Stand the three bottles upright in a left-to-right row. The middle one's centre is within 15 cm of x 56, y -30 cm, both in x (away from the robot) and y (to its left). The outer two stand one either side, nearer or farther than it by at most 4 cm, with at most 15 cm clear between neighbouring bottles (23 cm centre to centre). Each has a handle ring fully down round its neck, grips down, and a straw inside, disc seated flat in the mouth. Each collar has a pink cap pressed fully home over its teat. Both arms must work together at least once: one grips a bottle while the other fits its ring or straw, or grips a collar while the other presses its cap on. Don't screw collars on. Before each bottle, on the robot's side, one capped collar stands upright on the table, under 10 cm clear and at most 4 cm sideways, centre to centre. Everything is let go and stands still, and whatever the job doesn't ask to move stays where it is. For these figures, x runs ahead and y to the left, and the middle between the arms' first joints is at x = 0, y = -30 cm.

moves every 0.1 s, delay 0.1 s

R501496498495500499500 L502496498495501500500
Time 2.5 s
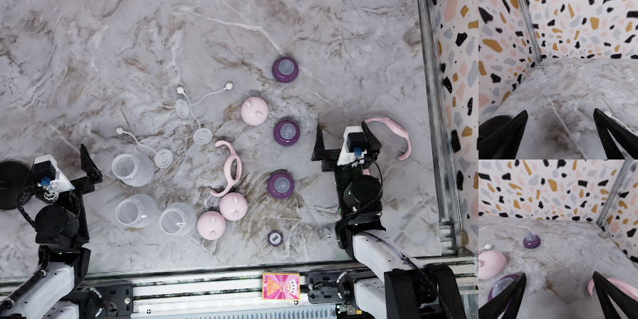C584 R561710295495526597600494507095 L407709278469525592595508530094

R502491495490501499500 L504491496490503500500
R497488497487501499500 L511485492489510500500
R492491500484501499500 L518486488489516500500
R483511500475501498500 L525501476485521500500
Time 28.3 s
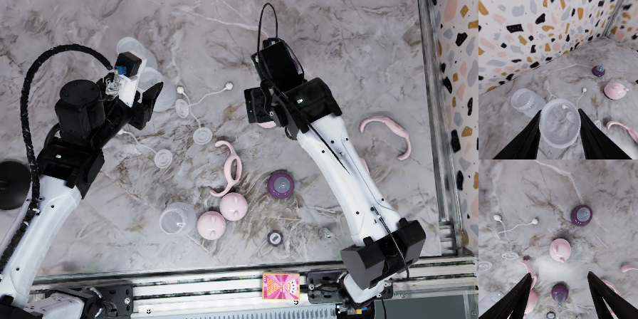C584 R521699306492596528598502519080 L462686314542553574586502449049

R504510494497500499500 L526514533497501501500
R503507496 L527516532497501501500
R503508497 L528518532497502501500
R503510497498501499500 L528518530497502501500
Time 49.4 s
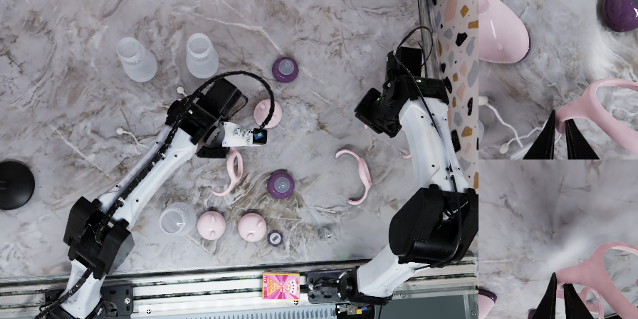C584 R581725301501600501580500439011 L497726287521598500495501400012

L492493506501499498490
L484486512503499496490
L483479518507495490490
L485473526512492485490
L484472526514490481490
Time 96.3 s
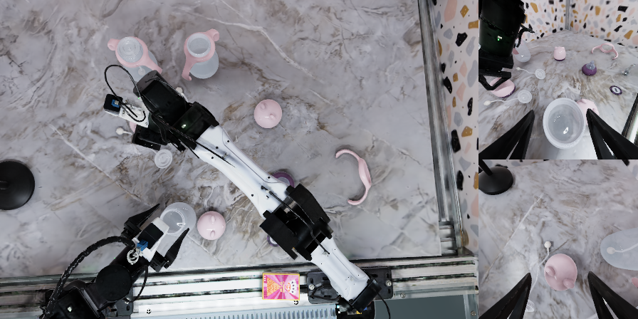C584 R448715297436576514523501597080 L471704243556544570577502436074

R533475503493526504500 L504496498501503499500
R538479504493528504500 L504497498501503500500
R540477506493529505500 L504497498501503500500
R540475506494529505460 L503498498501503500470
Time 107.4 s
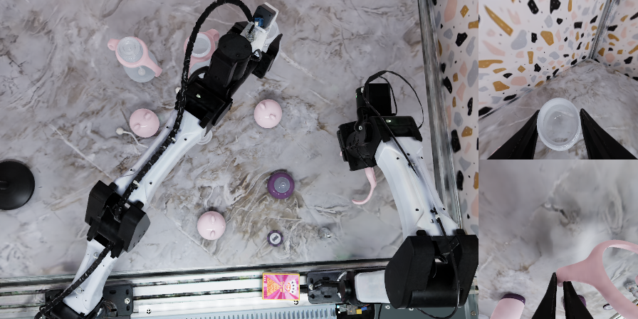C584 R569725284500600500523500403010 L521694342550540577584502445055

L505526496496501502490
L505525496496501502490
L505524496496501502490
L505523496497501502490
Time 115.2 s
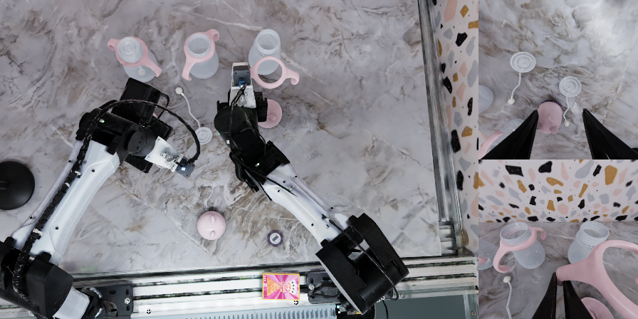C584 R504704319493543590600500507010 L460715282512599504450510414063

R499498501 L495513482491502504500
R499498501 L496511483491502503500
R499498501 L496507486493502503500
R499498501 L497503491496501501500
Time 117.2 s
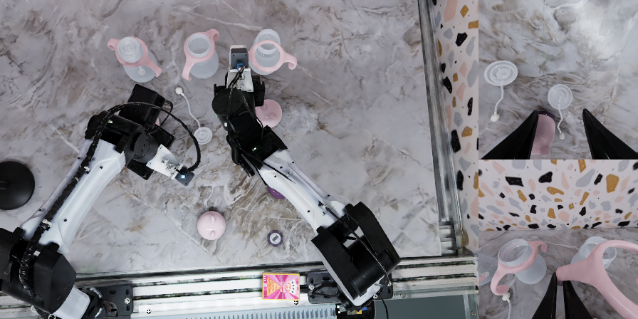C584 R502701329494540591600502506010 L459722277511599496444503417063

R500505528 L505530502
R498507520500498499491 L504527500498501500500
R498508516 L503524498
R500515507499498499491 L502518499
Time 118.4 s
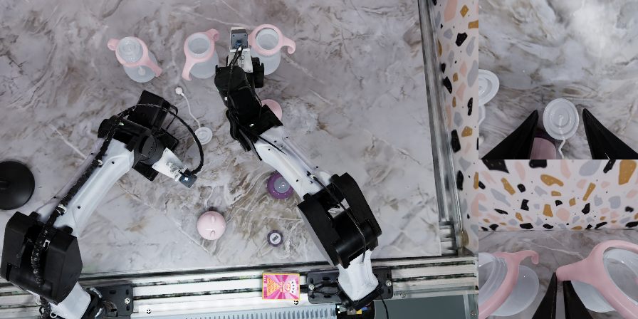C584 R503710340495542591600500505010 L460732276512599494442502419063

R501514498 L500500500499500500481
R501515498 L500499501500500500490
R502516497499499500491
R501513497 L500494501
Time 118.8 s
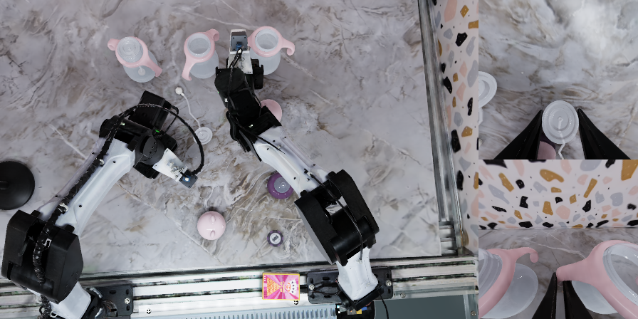C584 R503712340495542591600500505010 L461732276512599494442502419047

R502510498 L499490501
R501508498 L499487501
R501508498 L499485501
R502508498 L500483502
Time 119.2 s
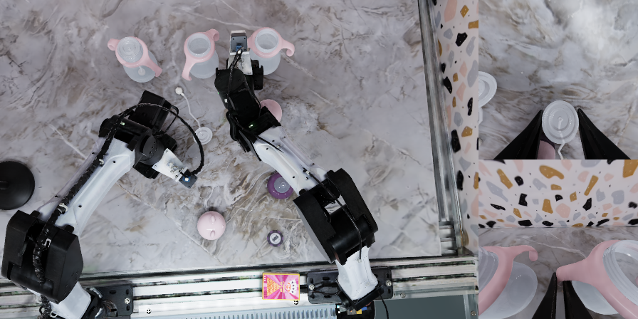C584 R503713340495542591600500505010 L460732276511599493442501419047

R501507498 L499482502
R501507498 L499480502
R501505499 L499482502
R500502499 L499484502
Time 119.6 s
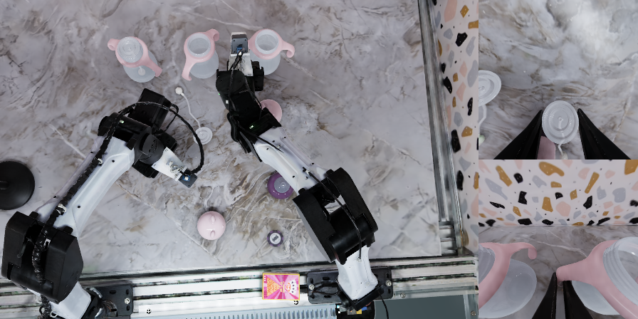C584 R503715339494542590600500506010 L460730276511599492442500419047

R500502499 L500485502
R500502499500500499519 L500486503
R500502499500500499519 L500486503
R500502499500500499516 L500487503
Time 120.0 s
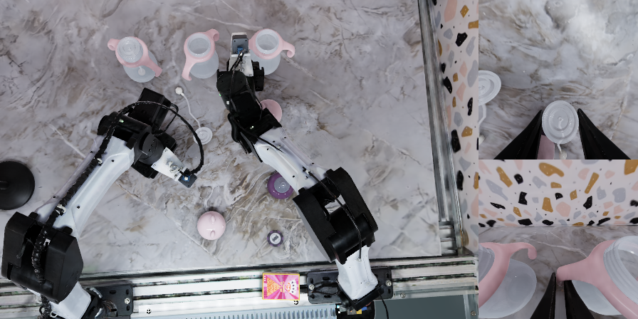C584 R503715339494542591600501506020 L460729276511599491442499419047

L500489502
L500492502
L500496502
hold
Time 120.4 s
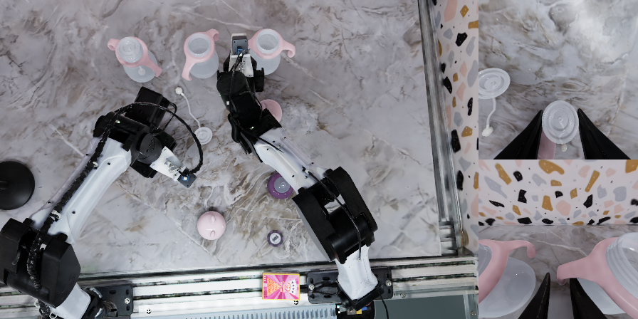C584 R503716339494542590600500506028 L461726276511599494442501419047

hold
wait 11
R500486494502499502500 L500497501500498495500
R499472487504499503500 L501492502500496491500
R498458482506498505500 L503487503501495486500
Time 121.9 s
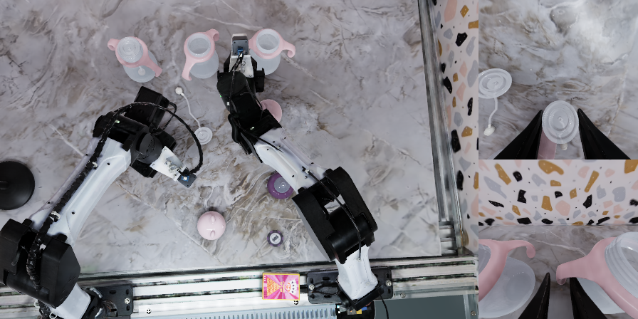C584 R504717338495543590600499506028 L461726276513599493442502419047

R496450488508499506500 L501488503501495488500
R492442483511492508500 L496479497499493486500
R491447476512485508500 L491473491497491484500
R496456468511478507540 L488464491496488481500
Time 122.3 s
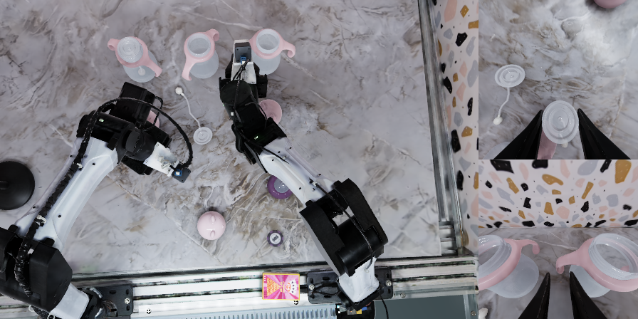C584 R504710333491539592600501509028 L460721278525597495448509415047

R496454469512473507540 L489458493496487479500
R502448479514470508540 L496456499496486478500
R511445489515470508528 L503457503496486477500
R517459502514470507519 L510456511498486478500
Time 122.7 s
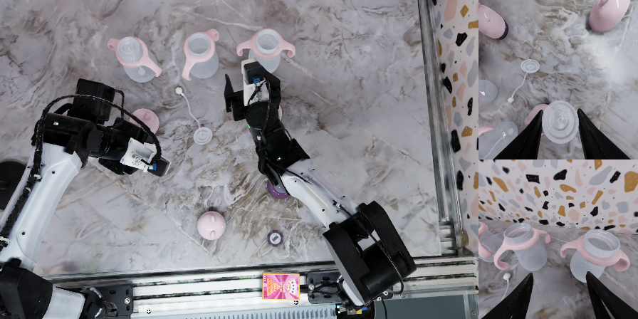C584 R508704323471534589595504530082 L456709278543590499462517409047

R517476508511469506506 L514455517500486478500
R513481511512469505500 L518455522501486478500
R511483513513469505500 L520457526503486478500
R499485508511474504500 L516467521503489483500
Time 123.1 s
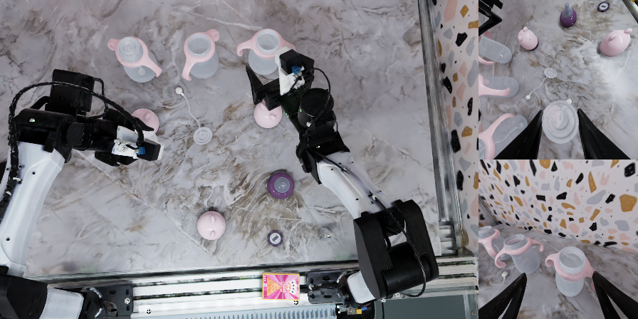C584 R520699329452523584587506549094 L459698283559580505478522405047

R501487508513474504500 L518468524503489483500
R506490507514473504500 L520465526503489482500
R510504506514472504500 L525461532504488480500
R516516504513472504500 L528460533505488478500
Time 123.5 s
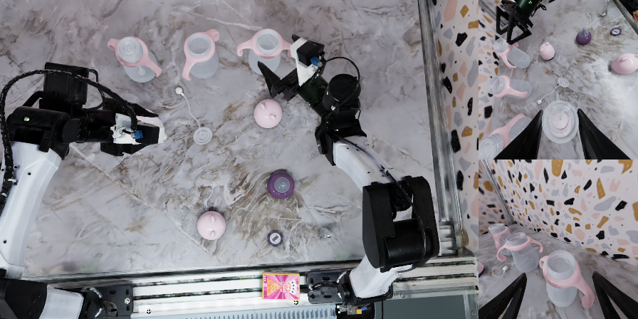C584 R525700334435514575576505565094 L464691289569571512491525404047

R510523497512472504500 L530462533504488478500
R502525492513471504500 L532462533504488478500
R495510489511477503500 L526470524503492483500
R492510490510479503500 L526471524503492482500
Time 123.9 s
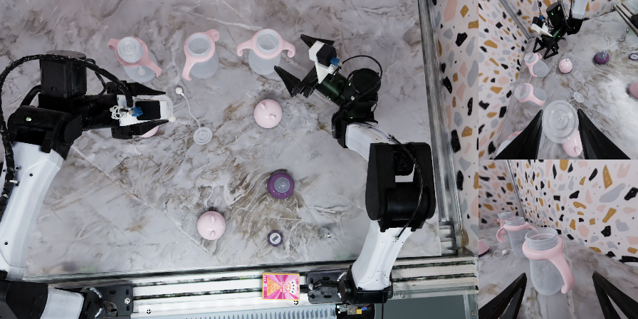C584 R533713336422506562562503578094 L470682298578558523508528404047

R492513491508481503500 L527471526503491481500
R489516499506484503500 L531469529504490479500
R486522501500488503500 L534469529503489478500
R484512504499492502500 L535470530503489477500
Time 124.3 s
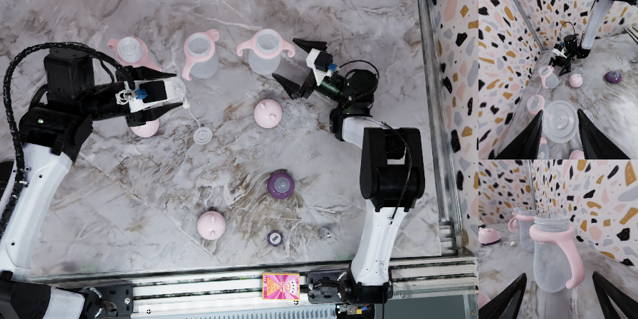C584 R531720335413500550550497587094 L478675304584545531521527406047

R482501507499495502500 L534471531503488477500
R481497505499496501500 L532475534502487477500
R480500504498496501500 L531480536501486478500
R484505502496497501500 L530484537501485478500
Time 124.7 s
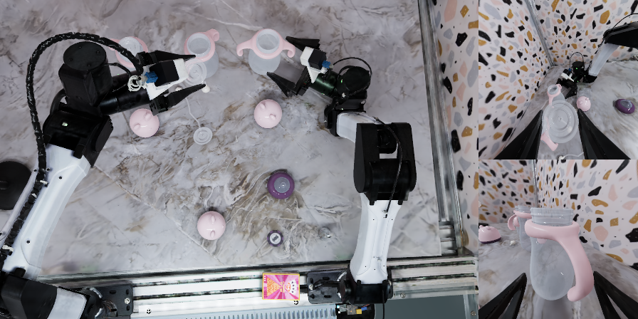C584 R527721337412498547547496588094 L489666310588527539534522409047

R488508504495498501500 L529484537501485478500
R491509504494499501500 L529482537501484478500
R491508504494499501500 L528479537502484478500
R490507503494499501500 L528477537503485480500
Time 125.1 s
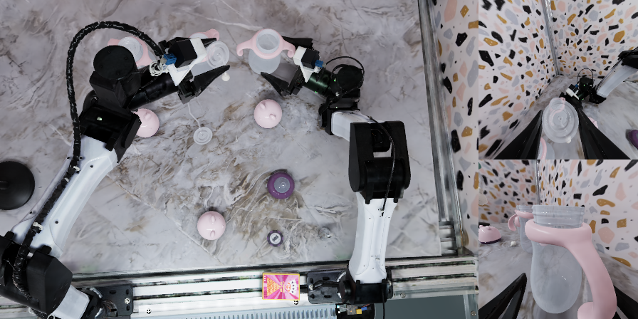C584 R523722338411498545545496589094 L499665318587514548546511412047

R489507503494499500500 L529477535503486481500
R491507503494499500500 L528483533502490488500
R494506503495499500500 L527491531500493494500
R496505502495499500500 L522492528500495496500
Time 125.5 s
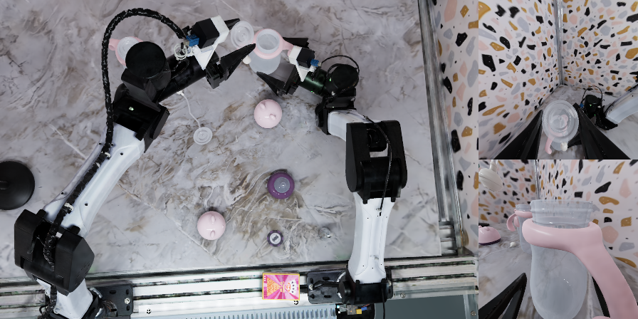C584 R521722338411499545545497589094 L510661326584504554553505416047

R497505502496499500500 L519495525500495498500
R497505502496499500478 L516499521500496498500
R497505501496499501478 L514502519500496498500
R497505501496499501487 L512505516499496498500
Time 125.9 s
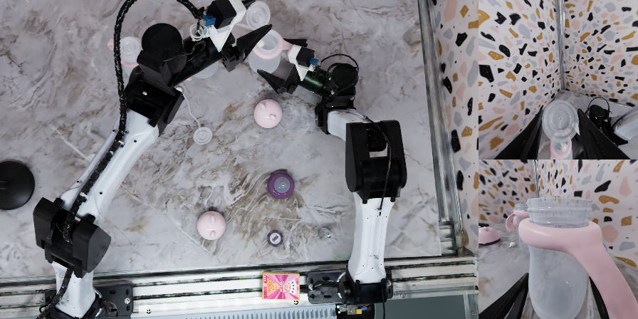C584 R521723339411499545546498589081 L516657332584501554554505416047

R498504500497499500495 L510505514499496499500
R498503499497499500495 L509504513500496498500
R499502498497499500495 L509503513501496498500
R499502498497499500505 L509504513501497498500
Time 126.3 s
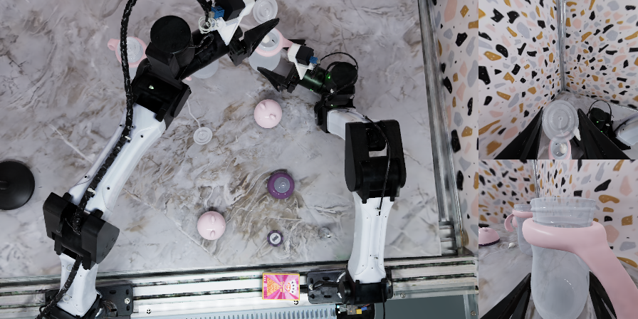C584 R521723339411499545545498589077 L518656335584502555554505416047

R499502498497499500500 L508507513501497498500
R499502498 L506511511501497498500
R499502498 L504513509501497498500
R499502498 L504511507501497498500
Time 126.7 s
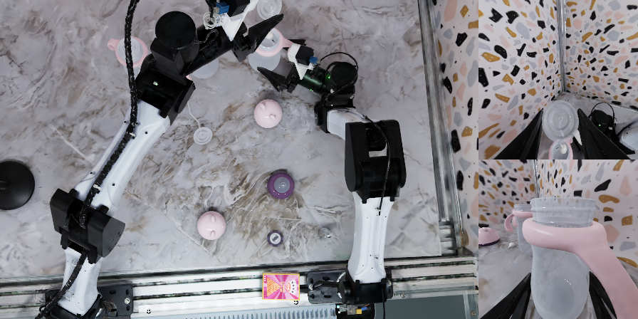C584 R521723339411499545545498589077 L520657336584502554554505416047

R499502498 L503508507501497498500
R499502498 L503508506501497498500
R499502499 L503508507501497498500
R500502499 L503508507501497498500
R500502499 L503508506501497498500
R499502499 L503506506502497498500
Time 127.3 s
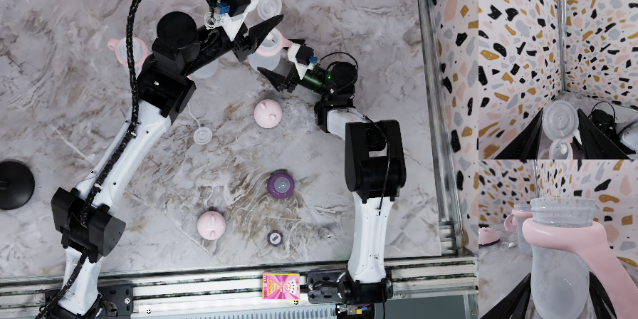C584 R521723339411499545545499589077 L520658337584502555555504416047

R499502499 L502502504502498498500
R499502499 L500499502502498498500
R499502499 L499498501
R499501499
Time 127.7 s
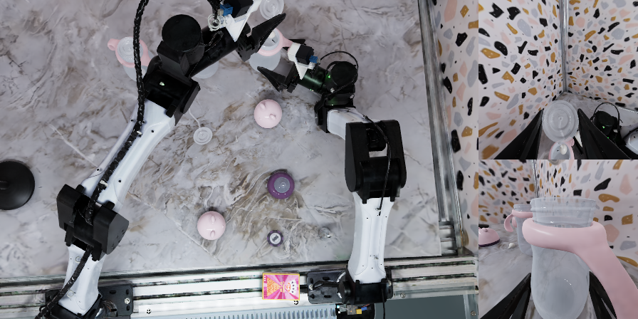C584 R521723339411500545545499589077 L521659338582500557557505418047

R500501499
hold
R499501498
hold
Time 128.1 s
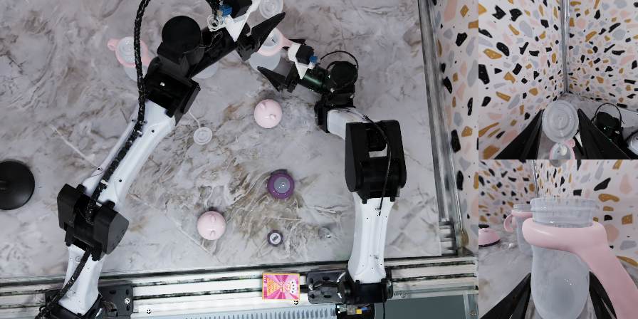C584 R521723339411500545545500589077 L521660338582499557557505418047

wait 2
R500501499
L500504499503500498500
L499510499505500496500
L499522499504500497500
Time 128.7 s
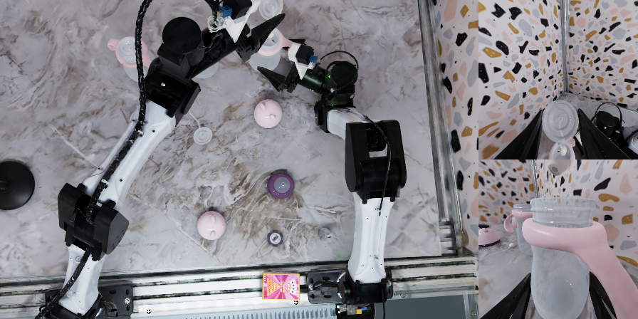C584 R521723339411500545545500589077 L521662338582499557557505418047

L499524500503500498500
L500527501500500503500
L501533502496500507500
L501529503496500507500
